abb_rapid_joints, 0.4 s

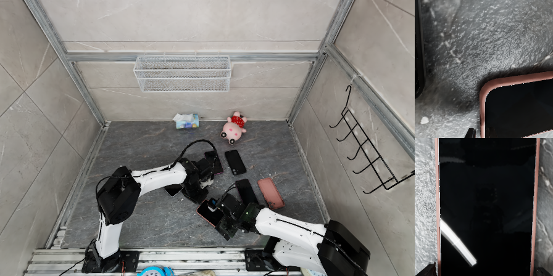R joints 52 64 26 -32 0 0, 135 -136 26, 21 27 -94, 78 -62 0, 73. L joints -50 117 85 -55 15 -13, 221 -24 33, -17 -19 -97, -59 -77 25, 11. Camera -117 -57 888, 64 -1 -77, -1 -100 0
T_ROB_R: MoveAbsJ [52.1,63.9,26.1,-32.5,0.2,0.0], vmax, fine, tool0;
T_ROB_R: g_MoveTo 73.3;
T_ROB_L: MoveAbsJ [-50.4,117.3,85.3,-55.1,14.5,-12.7], vmax, fine, tool0;
T_ROB_L: g_MoveTo 10.7;

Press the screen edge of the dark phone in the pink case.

T_ROB_R: MoveAbsJ [52.4,64.9,24.1,-35.3,0.4,0.2], vmax, fine, tool0;
T_ROB_R: g_MoveTo 72.7;
T_ROB_L: MoveAbsJ [-50.7,117.9,84.4,-54.4,14.7,-13.7], vmax, fine, tool0;
